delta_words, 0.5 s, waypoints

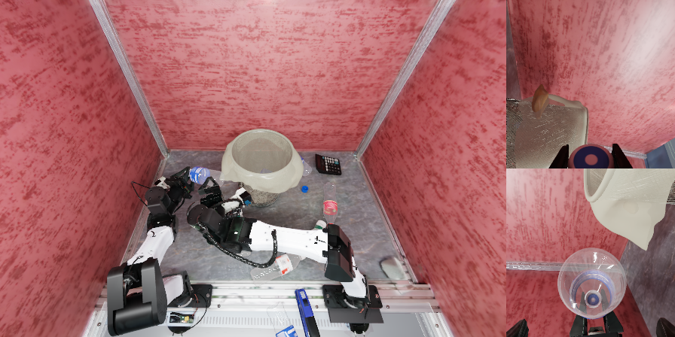R -125 579 388, -18 19 96, 21 97 -15, 89. L -240 621 496, 29 0 96, -25 -97 8, 29. Camera 882, 1 77 64, 100 -1 0

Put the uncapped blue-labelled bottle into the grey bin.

R left 11 down 10 away 52 ccw 1 close 3 L away 1 tipaway 0 close 29
